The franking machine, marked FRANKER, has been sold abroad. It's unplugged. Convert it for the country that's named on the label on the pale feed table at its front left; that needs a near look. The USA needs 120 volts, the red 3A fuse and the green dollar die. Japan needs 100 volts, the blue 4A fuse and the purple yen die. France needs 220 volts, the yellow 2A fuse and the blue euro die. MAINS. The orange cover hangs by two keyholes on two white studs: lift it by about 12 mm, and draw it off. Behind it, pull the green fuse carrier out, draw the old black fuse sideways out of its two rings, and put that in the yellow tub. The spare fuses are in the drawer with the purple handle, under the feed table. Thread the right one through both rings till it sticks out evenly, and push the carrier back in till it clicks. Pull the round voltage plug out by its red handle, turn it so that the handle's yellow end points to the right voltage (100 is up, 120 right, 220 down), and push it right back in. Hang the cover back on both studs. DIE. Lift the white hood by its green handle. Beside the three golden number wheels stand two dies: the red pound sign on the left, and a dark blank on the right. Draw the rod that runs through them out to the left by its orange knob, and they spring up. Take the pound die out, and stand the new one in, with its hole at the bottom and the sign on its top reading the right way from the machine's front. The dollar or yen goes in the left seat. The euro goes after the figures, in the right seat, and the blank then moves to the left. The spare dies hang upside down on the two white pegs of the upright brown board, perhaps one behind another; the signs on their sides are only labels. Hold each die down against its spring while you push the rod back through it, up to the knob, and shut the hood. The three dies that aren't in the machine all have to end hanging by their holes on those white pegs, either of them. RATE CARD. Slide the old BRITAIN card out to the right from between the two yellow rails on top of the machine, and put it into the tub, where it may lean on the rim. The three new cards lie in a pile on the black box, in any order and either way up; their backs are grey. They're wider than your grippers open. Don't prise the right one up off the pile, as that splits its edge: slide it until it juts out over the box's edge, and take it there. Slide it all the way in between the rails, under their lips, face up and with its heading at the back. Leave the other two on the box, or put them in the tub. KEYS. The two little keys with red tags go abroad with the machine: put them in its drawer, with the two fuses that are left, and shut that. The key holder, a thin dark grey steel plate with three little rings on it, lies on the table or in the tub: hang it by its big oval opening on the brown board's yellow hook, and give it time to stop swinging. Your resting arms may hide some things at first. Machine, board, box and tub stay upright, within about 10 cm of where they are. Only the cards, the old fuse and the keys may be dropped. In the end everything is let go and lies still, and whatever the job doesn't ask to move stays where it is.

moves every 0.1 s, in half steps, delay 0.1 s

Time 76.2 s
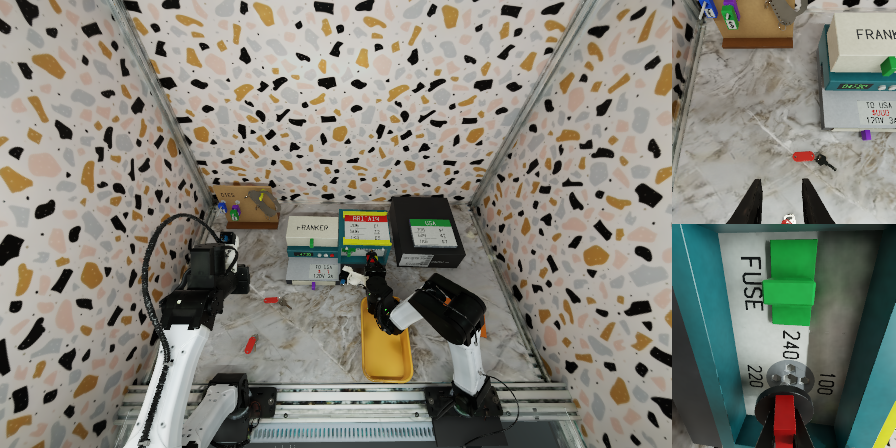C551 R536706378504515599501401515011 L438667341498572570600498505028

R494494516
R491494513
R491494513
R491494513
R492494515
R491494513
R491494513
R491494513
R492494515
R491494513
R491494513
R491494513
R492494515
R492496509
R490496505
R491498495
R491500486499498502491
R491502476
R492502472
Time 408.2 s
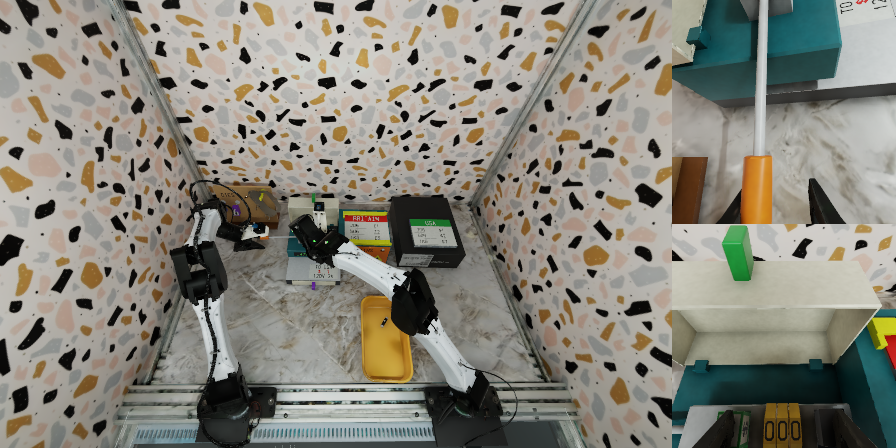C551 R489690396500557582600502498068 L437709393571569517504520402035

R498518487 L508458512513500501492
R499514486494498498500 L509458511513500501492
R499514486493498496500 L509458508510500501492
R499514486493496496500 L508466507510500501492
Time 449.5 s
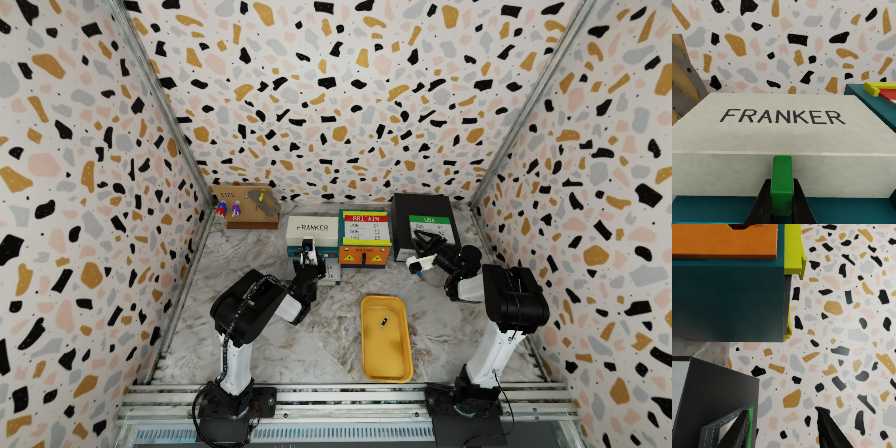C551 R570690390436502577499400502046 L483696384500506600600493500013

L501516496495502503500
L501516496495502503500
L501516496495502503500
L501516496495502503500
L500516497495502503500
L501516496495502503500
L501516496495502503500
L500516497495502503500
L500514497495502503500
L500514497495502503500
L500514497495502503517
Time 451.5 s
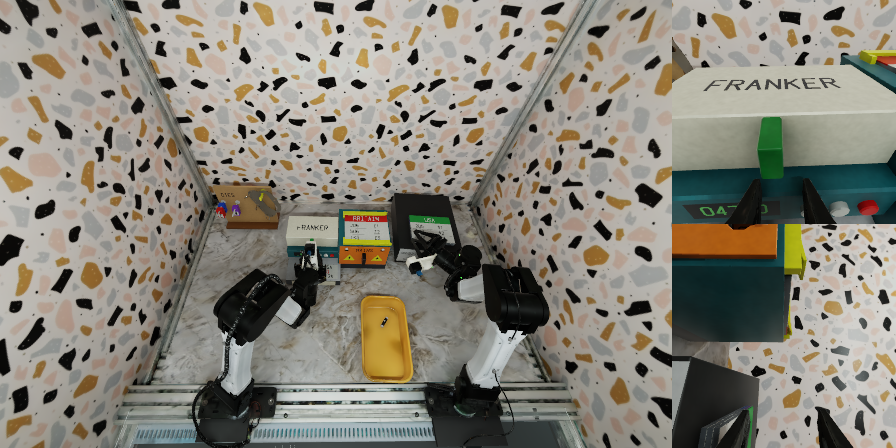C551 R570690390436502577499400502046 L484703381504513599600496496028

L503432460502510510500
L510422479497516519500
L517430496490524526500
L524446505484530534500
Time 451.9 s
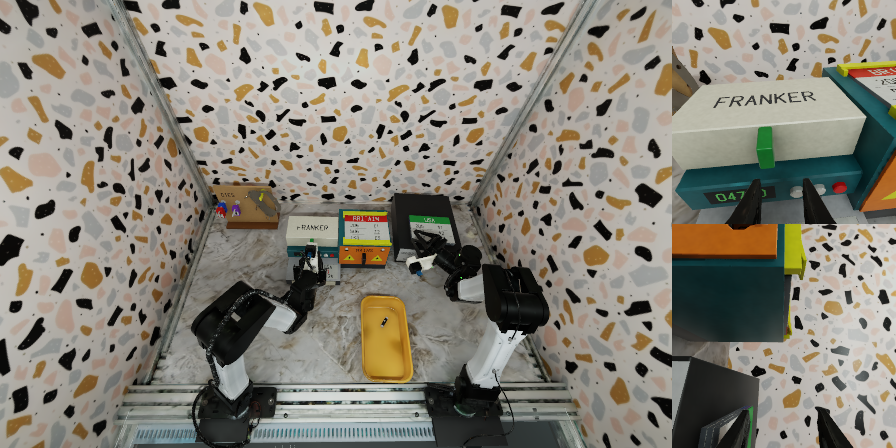C551 R570690390436502577499400502046 L486694375509515599600500491028

L531460516480534535500
L530472521478536537500
L531482522477540536500
L530482521478542534500
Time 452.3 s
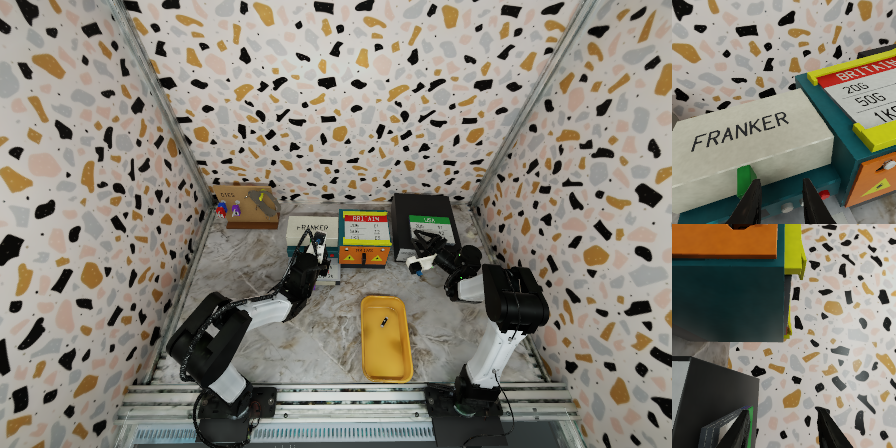C551 R570690390436502577499400502046 L491687378522526594596512474028

L530478521479544530495
L530474521481546528495
L528478519480548525494
L528488517479550521494
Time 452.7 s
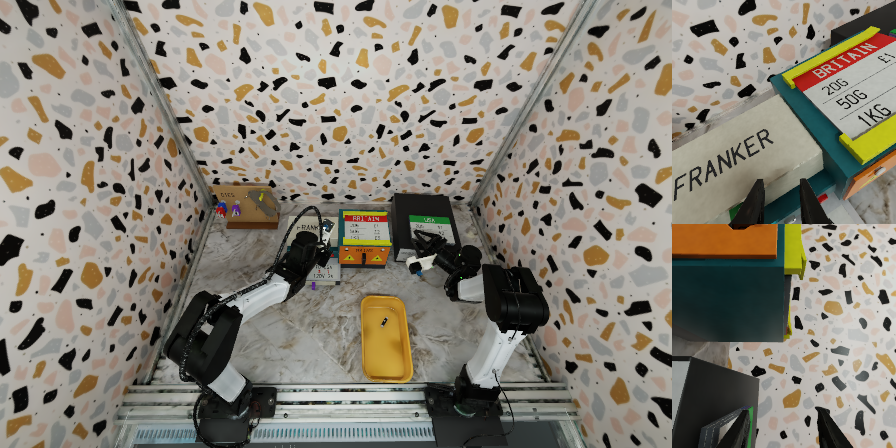C551 R570690390436502577499400502046 L494683382534541585587521455024

L525502514476550521494
L525504511474552517494
L525498508475552513494
L522492506478554507494
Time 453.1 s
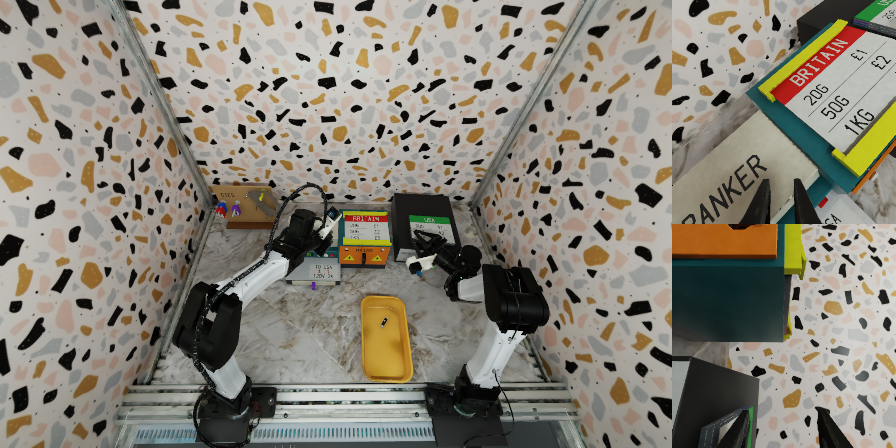C551 R570690390436502577499400502046 L497681387548554570573520435016

L520490501479554503495
L518492500479554500495
L523496504478554494495
L523500507478554492495
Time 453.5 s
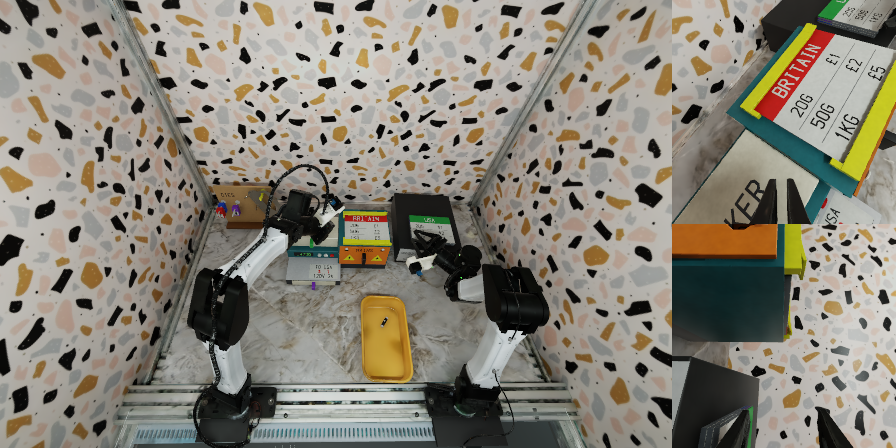C551 R570690390436502577499400502046 L499678391560561551556513418006

L520504499482542490500
L514510493485534490500
L514508491489526491500
L513500503494524489500
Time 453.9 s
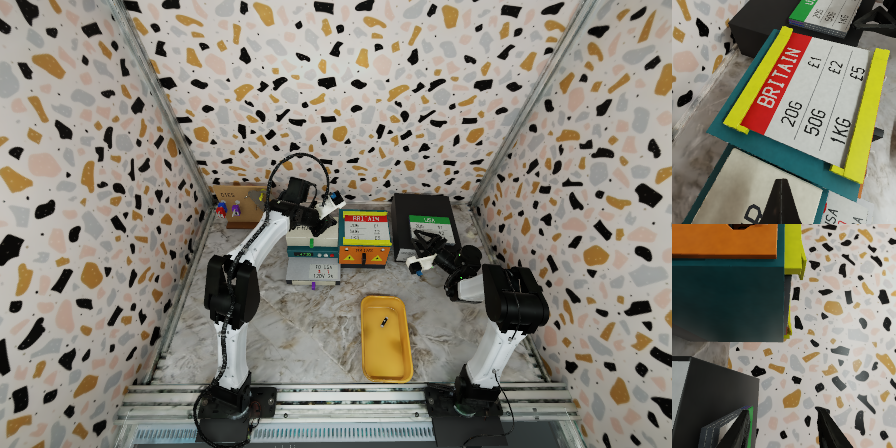C551 R570690390436502577499400502046 L501680393570563533541502409000

L512498508496520489500
L509500508496518489500
L506500508496518489500
L506498511496516489500
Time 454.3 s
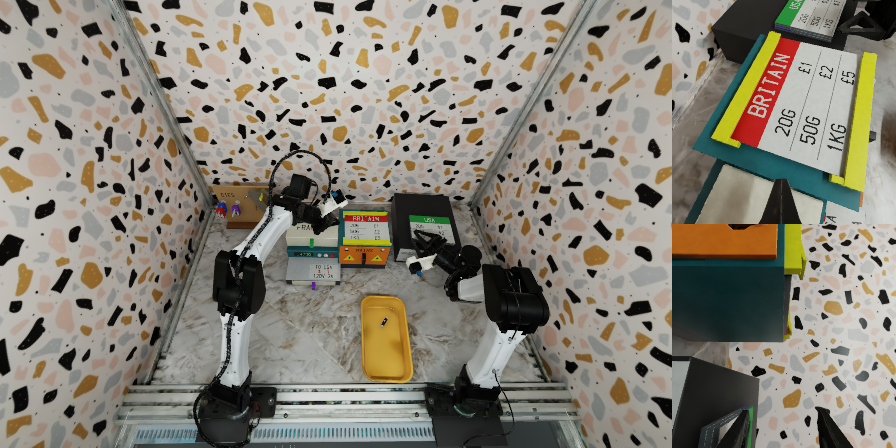C551 R570690390436502577499400502046 L504681395574562525534498406000

L505498507499514492500
L500496500499510492500
L500494497501508493500
L499492502502506494500
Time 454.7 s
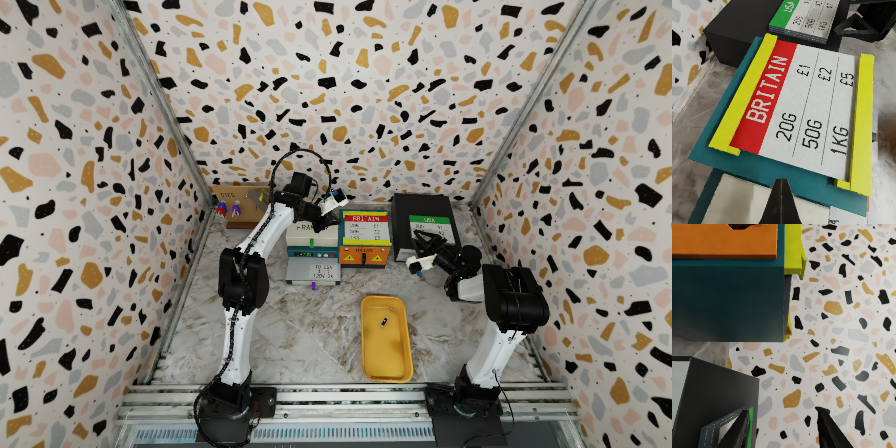C551 R570690390436502577499400502046 L505682396576561521530495405000

L497492503502504494500
L497492503502504494500
L497494503502504494500
L500496503
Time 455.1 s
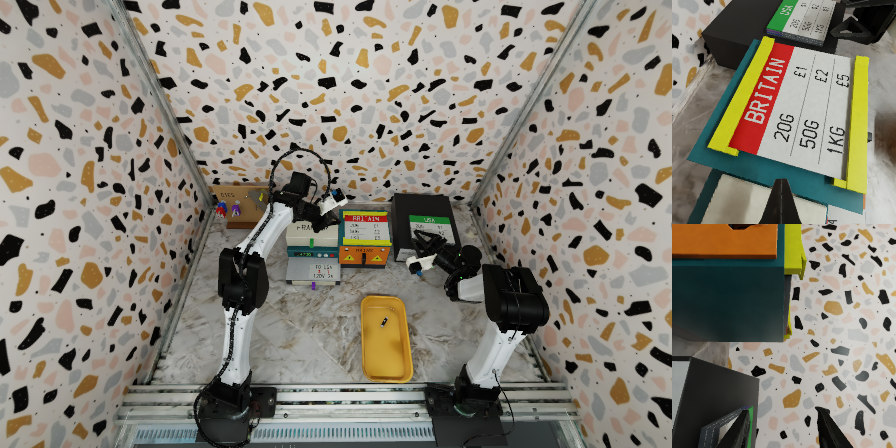C551 R570690390436502577499400502046 L504681396577560520529495404000

hold
hold
hold
hold
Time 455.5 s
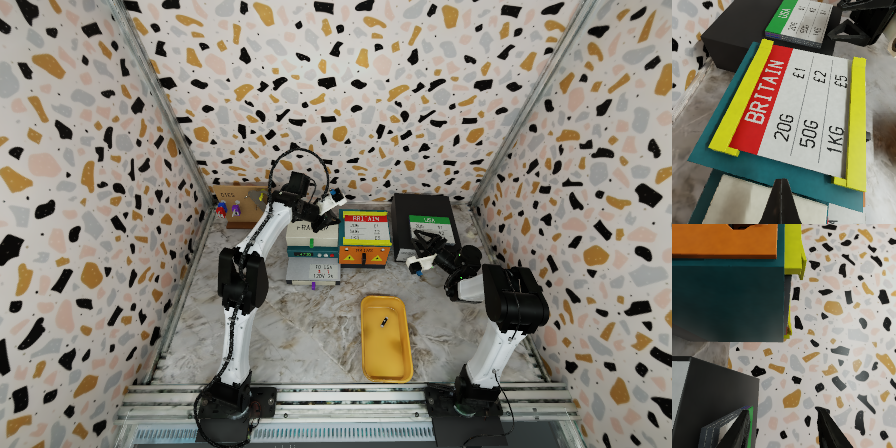C551 R570690390436502577499400502046 L504681396579559519528494404000

hold
L502506504
L503512505504500501500
L508528507506498500500
L509544505506498500500
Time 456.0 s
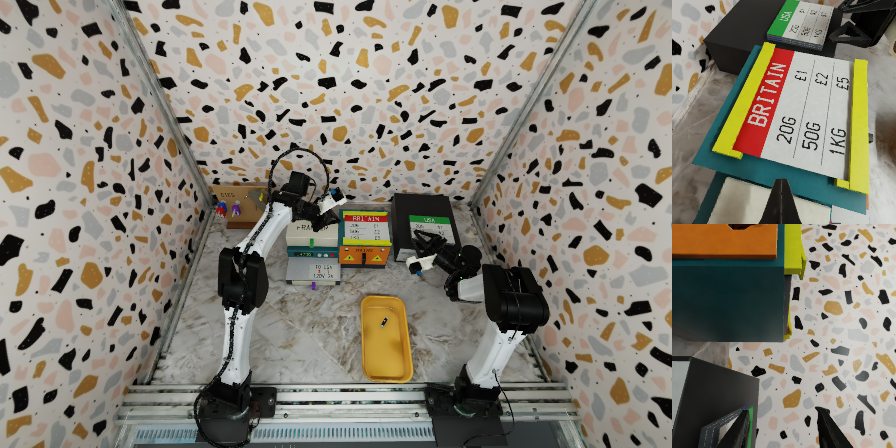C551 R570690390436502577499400502046 L504681397579558520527497404000

L507550504
L509534502
L512518505506498500500
L511524499
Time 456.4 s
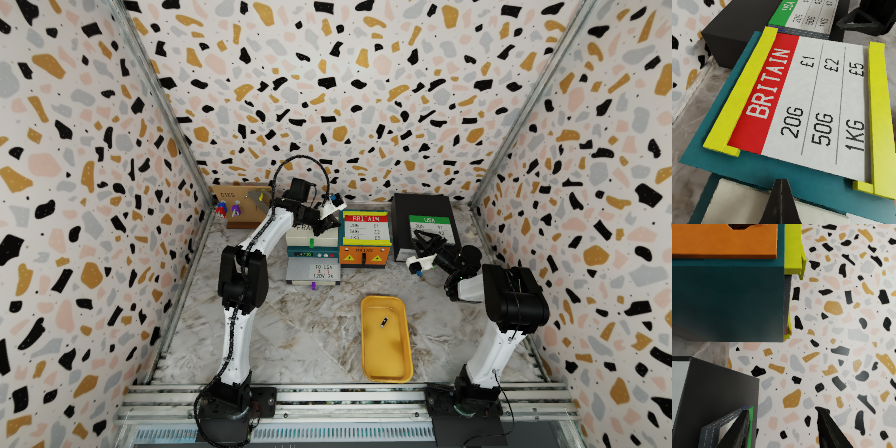C551 R570690390436502577499400502046 L505687398579557522527498404000

L510520495
L507516495
L504516493
L504516493496496502500
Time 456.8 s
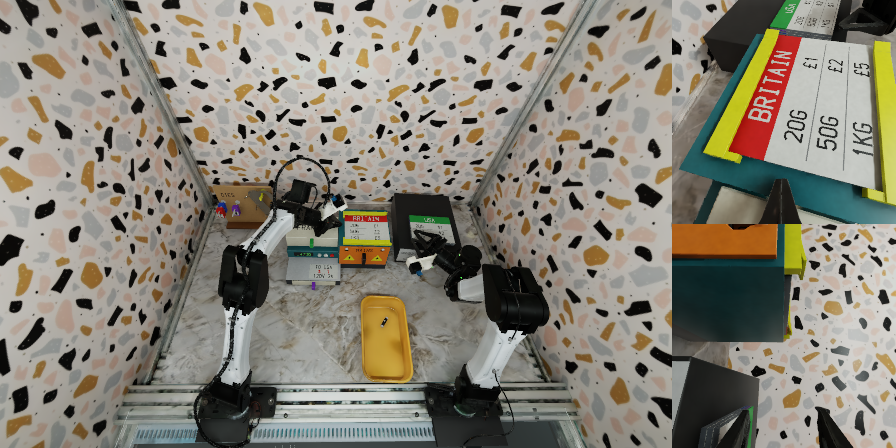C551 R570690390436502577499400502046 L506688399580556523527500404000

L509516492495496503500
L514516491495496503500
L525516487493498505500
L533516489495498506500
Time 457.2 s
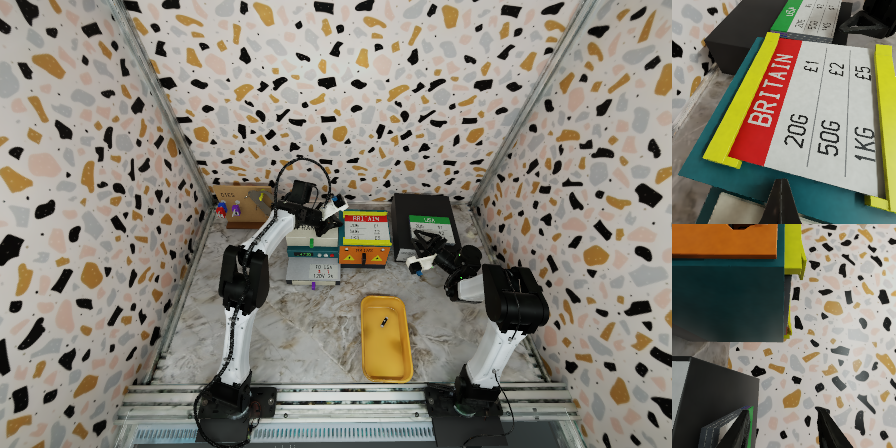C551 R570690390436502577499400502046 L507688399581555523527501404000

L538514493495496506500
L540514497496496505500
L540514500496494505500
L539514504496494505500
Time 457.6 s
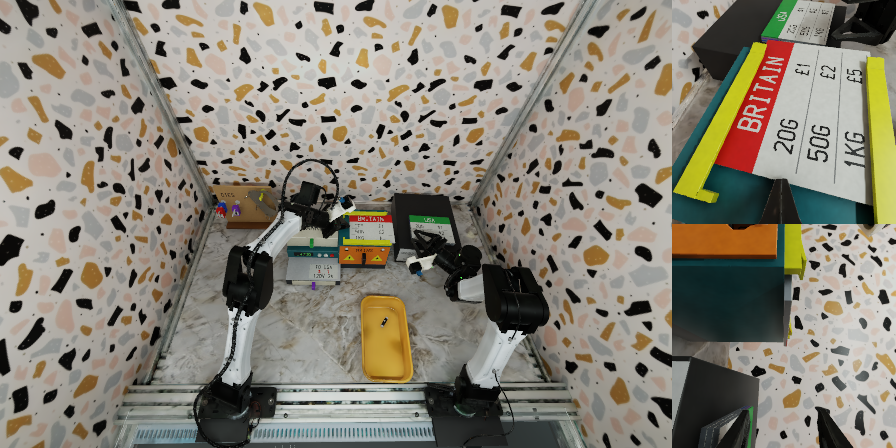C551 R570690390436502577499400502046 L513688397581555522526500403000

L539514504496494505500
L540514506496494505500
L539516504496494505500
L540516503498494506500
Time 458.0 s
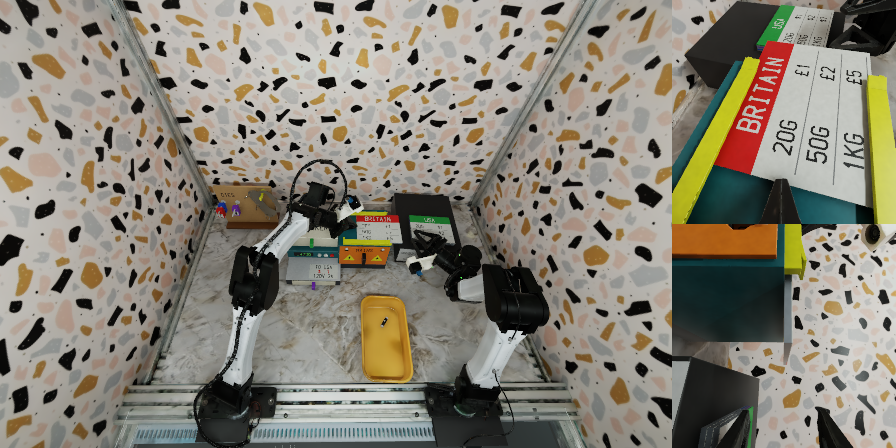C551 R570690390436502577499400502046 L519688397581555521526500403000

L540516503498494506500
L540514503498494506500
L527516505496494505500
L513516506495494506500
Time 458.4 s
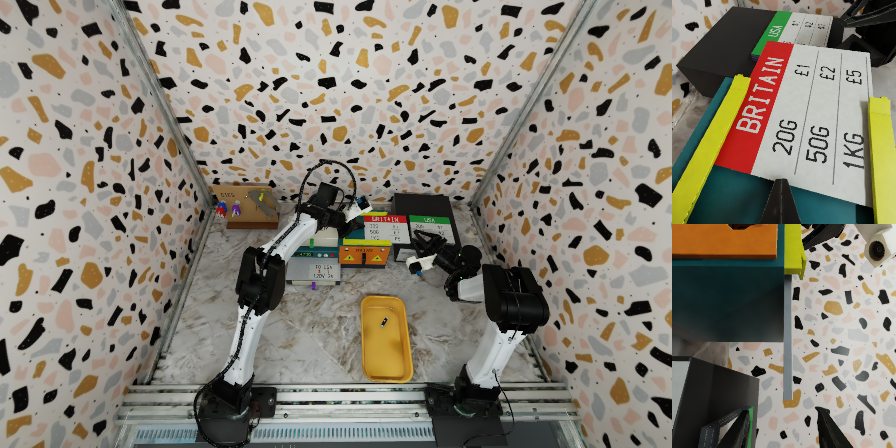C551 R570690390436502577499400502046 L526688397581555521525500403000

L500516506495494506500
L496516505496494507500
L493508502496494507500
L492500501496494507500
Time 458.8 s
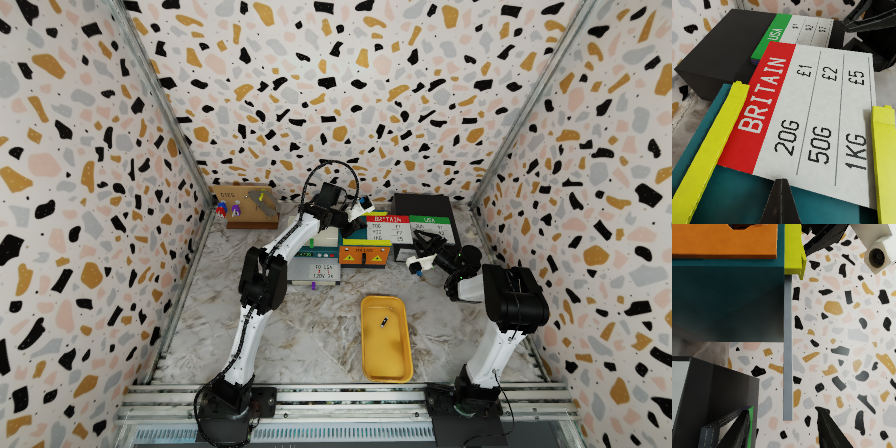C551 R570690390436502577499400502046 L527688397581554522526500403000

L484480500495494506500
L479460500496494505500
L473442500
L470434501
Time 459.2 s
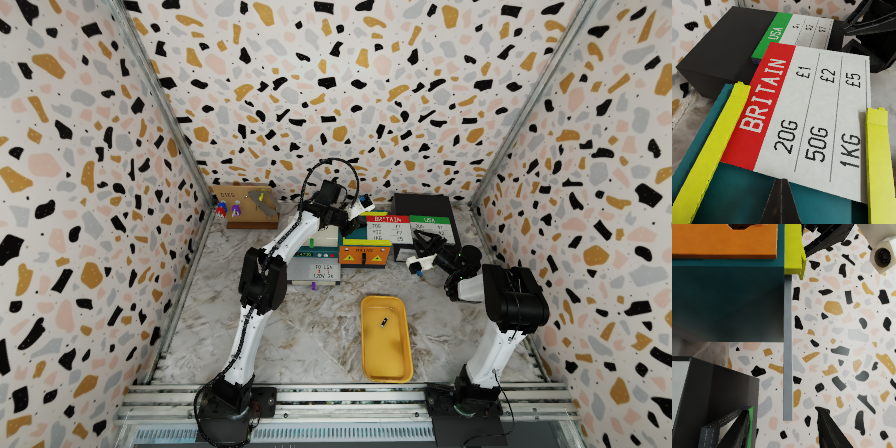C551 R570690390436502577499400502046 L527685397580556521526499404000

L476450497
L479470497
L484492497
L488494495
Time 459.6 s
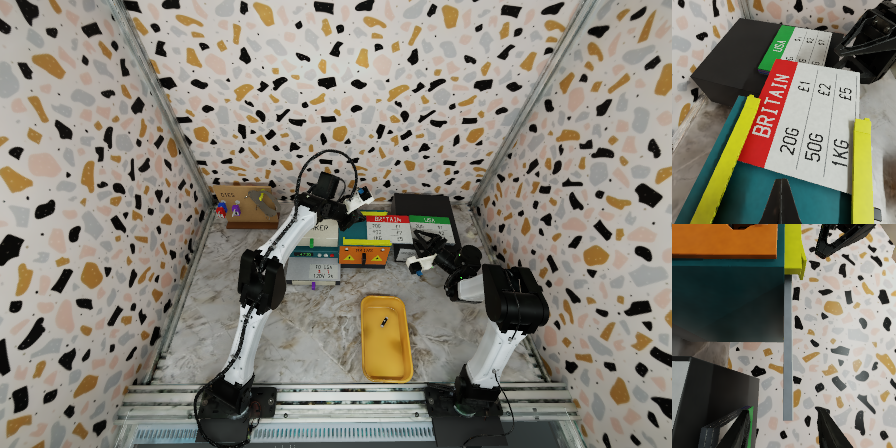C551 R570690390436502577499400502046 L525679397580556522527499404000

L491492498
L490490499
L492488501
L493488502
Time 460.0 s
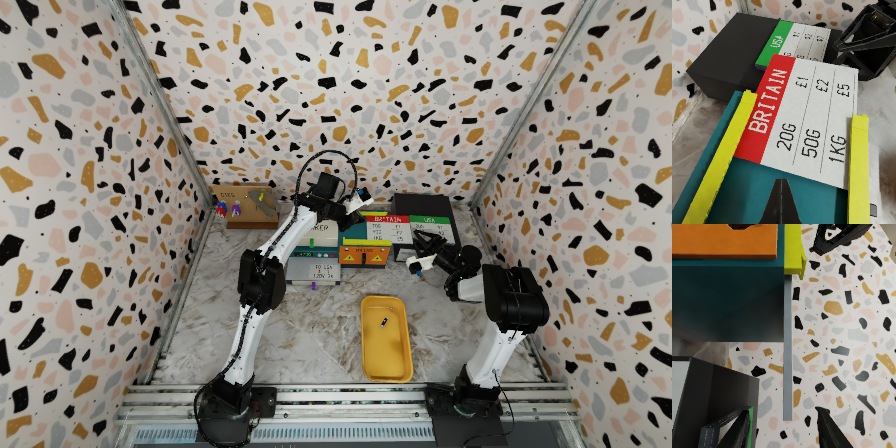C551 R570690390436502577499400502046 L525679396579557521528497404000

L494488500
L497486500
L500486500
L500486500
L500486500
R493500499 L482484487502494501500
R489498498 L464484477500486503500
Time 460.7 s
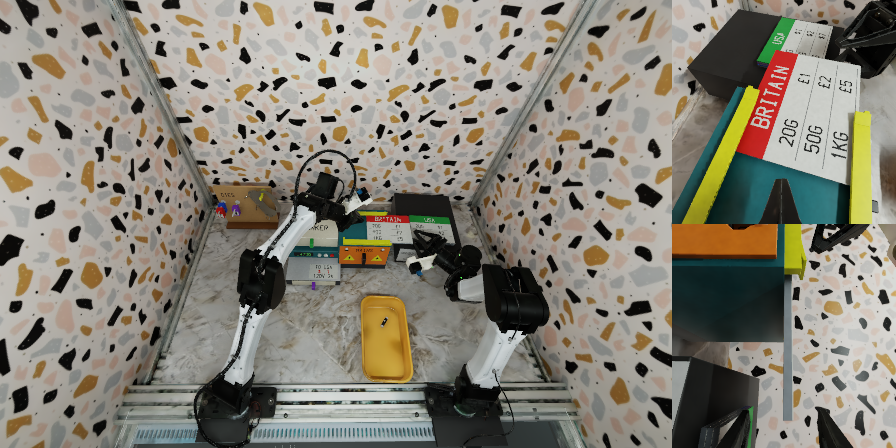C551 R570690390436502577499400502046 L524680396579558522528497404000

R481498497 L442482463499476504500
R474498496 L430476465500468503500
R474496496 L427478471502464501500
R477496496 L429484475502462501500
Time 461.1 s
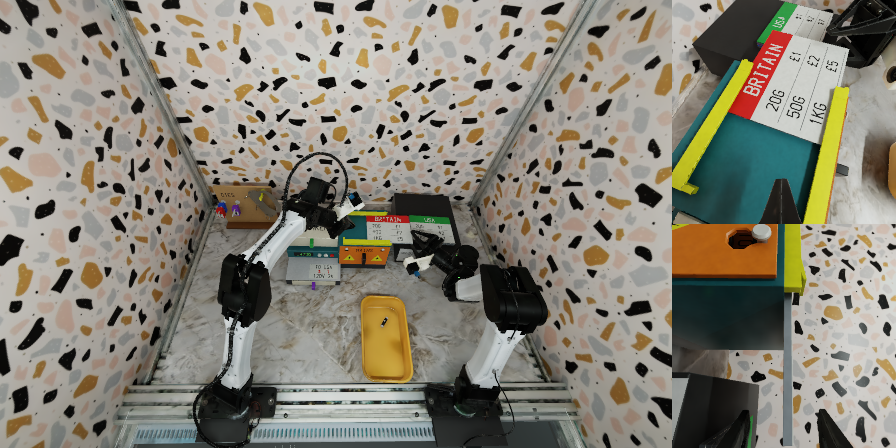C551 R567690390435502576498400502046 L514677388574562527538496407000

R483496496 L429492475499460502500
R484496497 L429498475496460502500
R491496495 L426500472496460502500
R494496495 L424498471496460502500
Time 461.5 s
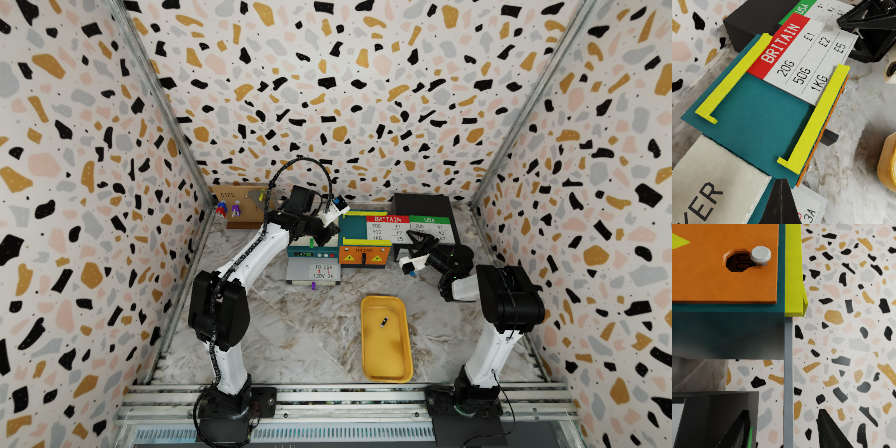C551 R564691390435502576498400502046 L503674381566564539553497415000

R500496494 L424500471496460502500
R500494494 L426500470496460502500
R500494494 L423504470495458503500
R498494493 L424508468493458502500
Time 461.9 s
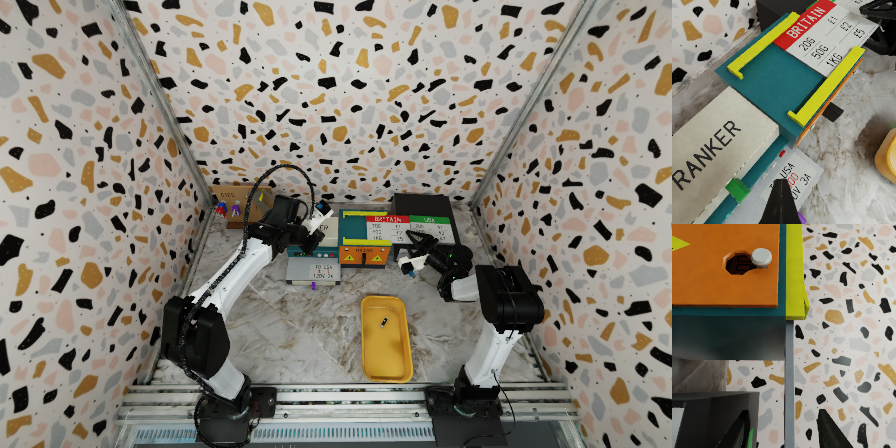C551 R564691390435503576498400502046 L491671373556566550568497427000

R498492496502502501492 L423510467493458502500
R497490497502502501492 L421514463490458502500
R500492500502502501484 L419518462490458502500
R501494498502500501484 L419520459487458502500
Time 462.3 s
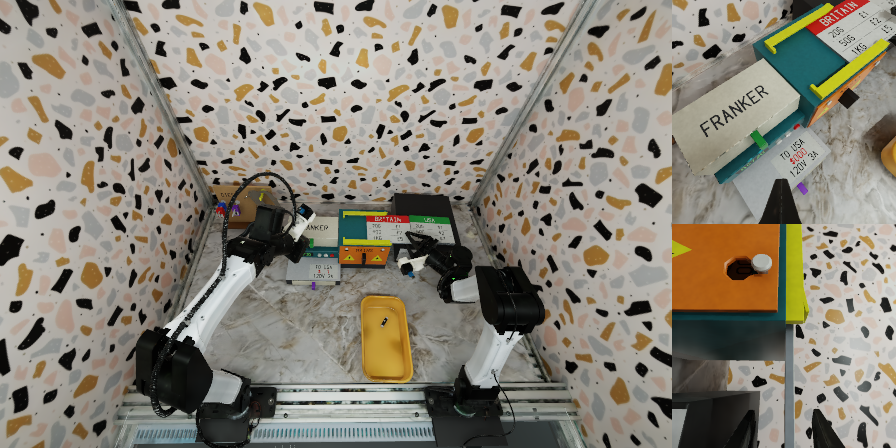C551 R563691390436503577498400502036 L479668367545566560580498441000

R501496498502500501484 L418522457487458502500
R500500500500500500484 L419524459487460502500
R500498500500500500487 L419526456487458502500
R500498500500500500490 L418526455487458502500
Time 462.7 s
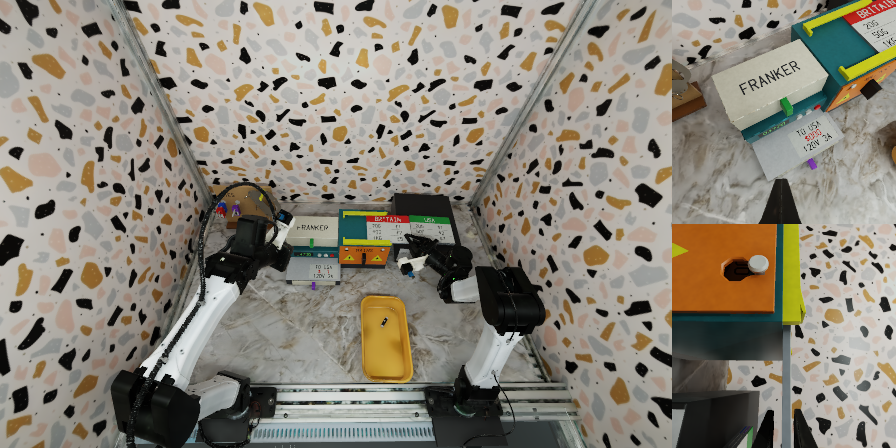C551 R563690390436503577499400502011 L467666359533567567590499457000

R500498500500500500493 L421526457487460502500
L419526456489458501500
L419528456487458499500
L420530454487460499500
